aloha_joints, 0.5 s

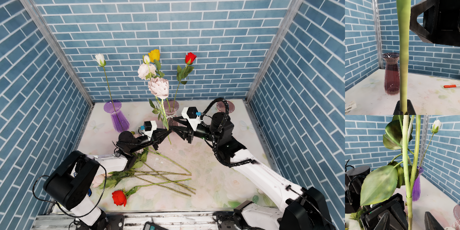R joints 27 74 52 19 -41 -4, 309 -31 337, 39 92 -4, 92 -39 3, 38. L joints -29 100 40 70 41 -6, 331 -5 247, 33 -93 13, -94 -33 -1, 4. Camera -60 -25 846, 63 0 -78, -2 -100 -2
[-0.502, 1.745, 0.705, 1.225, 0.713, -0.110, 0.04, 0.463, 1.289, 0.905, 0.335, -0.708, -0.068, 0.41]

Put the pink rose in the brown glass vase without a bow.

[-0.502, 1.745, 0.705, 1.221, 0.711, -0.110, 0.00, 0.526, 1.378, 0.969, 0.355, -0.615, -0.085, 0.41]
